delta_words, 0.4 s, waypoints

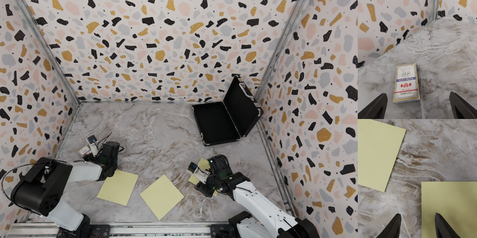R 110 824 315, -45 85 28, 52 -1 86, 44. L -394 813 469, -67 39 63, 72 10 69, 84. Camera 887, 2 77 64, 100 -2 0

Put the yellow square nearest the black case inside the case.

R left 2 down 11 near 1 tipnear 1 ccw 1 open 1 L left 27 down 10 tipaway 1 ccw 6 tipright 6 close 1
